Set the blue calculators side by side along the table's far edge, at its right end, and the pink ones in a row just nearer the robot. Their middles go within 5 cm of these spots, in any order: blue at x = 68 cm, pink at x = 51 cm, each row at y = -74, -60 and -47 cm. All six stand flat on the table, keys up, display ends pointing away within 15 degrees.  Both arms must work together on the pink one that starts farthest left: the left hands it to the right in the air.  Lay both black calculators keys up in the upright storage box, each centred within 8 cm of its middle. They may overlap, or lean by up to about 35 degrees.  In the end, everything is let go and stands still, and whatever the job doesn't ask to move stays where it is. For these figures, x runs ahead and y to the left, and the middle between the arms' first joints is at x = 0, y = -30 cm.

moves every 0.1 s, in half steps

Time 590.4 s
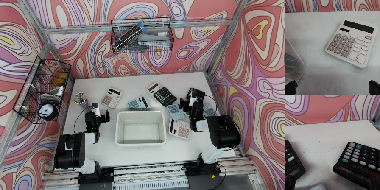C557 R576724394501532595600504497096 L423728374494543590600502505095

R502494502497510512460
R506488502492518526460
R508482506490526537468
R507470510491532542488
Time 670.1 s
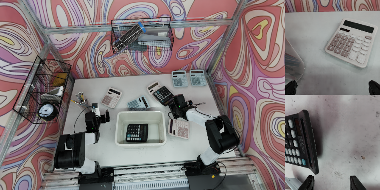C557 R547735381483582555540556428044 L423728374494543590600502505095

R479440519523496511500
R481446517519496509500
R485464513514496507500
R492484507506498504500
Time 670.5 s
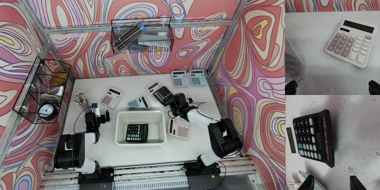C557 R545729384480576562539564434044 L423728374494543590600502505095

R494496504
R496498500
hold
hold
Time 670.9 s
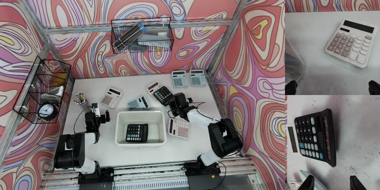C557 R545728384479576562538565434044 L423728374494543590600502505095

hold
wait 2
R491516515500502498500
R482534529500504498500
R479548543500506498500
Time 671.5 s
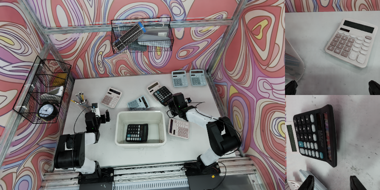C557 R542731385478576561539564434044 L423728374494543590600502505095

R483554551500508496500
R491540550504510498500
R493528548506508498500
R497522542506506498500
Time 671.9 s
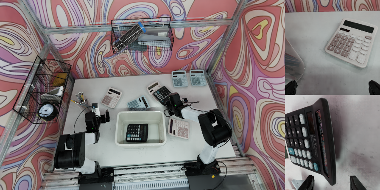C557 R540738390479577561538563433044 L423728374494543590600502505095

R500524540506506498500
R502524534504506496500
R502526530502506496500
R507518524502506496500
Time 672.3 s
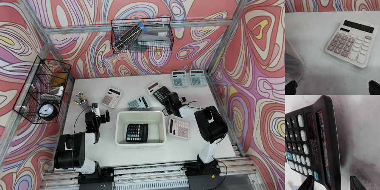C557 R538741394479576562538564433044 L423728374494543590600502505095

R507512518502506496500
R509508513502506496500
R509508513500506496500
R509510511
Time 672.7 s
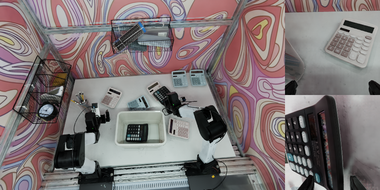C557 R538741395479575562537565434044 L423728374494543590600502505095

R509510511
R510512507500504496460
R510508505500502498460
R506504502500502498477
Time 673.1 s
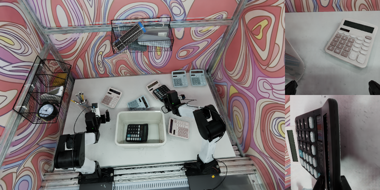C557 R537737400479570568535571438015 L423728374494543590600502505095

R516534475486500493485
R518544467483500491486
R518542467483500491486
R516540469482500493486
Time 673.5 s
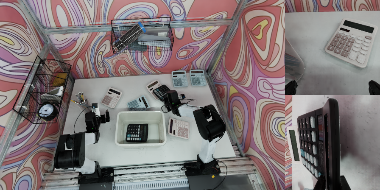C557 R537737400479569569535571439014 L423728374494543590600502505095

R514518469482500493490
R514494471482500493490
R512456471484500493490
R510422475484500495490
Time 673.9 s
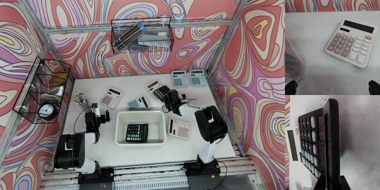C557 R538735397481573565537567435014 L423728374494543590600502505095

R505430482490500497490
R498444494
R494458506504498504490
R491458513508498506490
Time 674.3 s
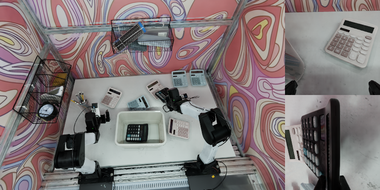C557 R540732394484578560538561431014 L423728374494543590600502505095

R489458513510498507490
R489460513510498507490
R489462513510498507490
R489464517510498507490
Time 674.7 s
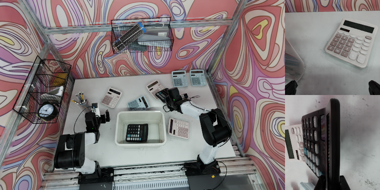C557 R540731394484579559539560430013 L423728374494543590600502505095

R487468517510498507490
R487470517512498507490
R489472519512498507490
R491472519512500507490
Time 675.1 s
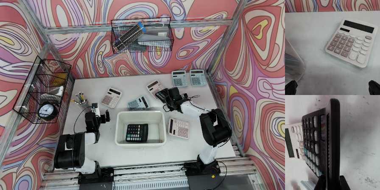C557 R540731393483580558539560430013 L423728374494543590600502505095

R491474519512500507490
R493474520512500505490
R495476518512500505490
R497484514508502502490
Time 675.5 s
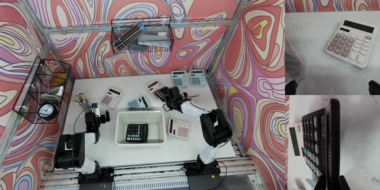C557 R539729395481577561538563432013 L423728374494543590600502505095

R500492508
hold
R502504500
R502504498
R502504498
R502504498
R504504498
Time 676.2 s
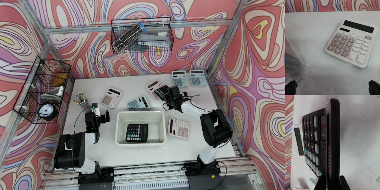C557 R538727396481576563537565433013 L423728374494543590600502505095

R504504498
R504504498
R502504498
R502504498
R502504498
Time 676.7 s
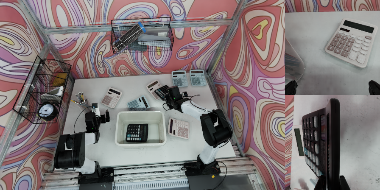C557 R539727396481576563537565433013 L423728374494543590600502505095

R502504498
R500504498
R487462481498494502490
R474422466496490506490
R455390443495482512490
R432376426497476516490
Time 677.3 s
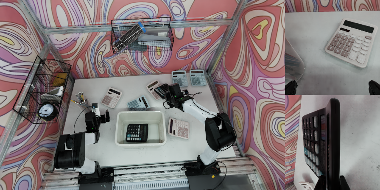C557 R536715393478575563537566435013 L423728374494543590600502505095

R420394405493468518490
R419422391485466515490
R423442381481464513490
R425444377483462511490
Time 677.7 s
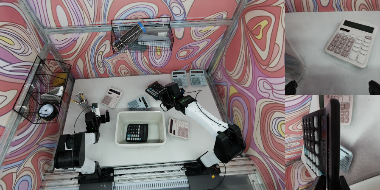C557 R524699379463573558542568441013 L423728374494543590600502505095

R435452384485462509490
R444458396488464507490
R452468405490466505490
R464482430490474503490
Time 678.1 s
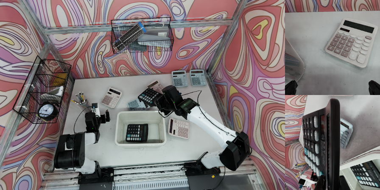C557 R516692364452573549549568445013 L423728374494543590600502505095

R464484428492472502490
R463480422494468502490
R457474409494462500490
R466476428496468500490
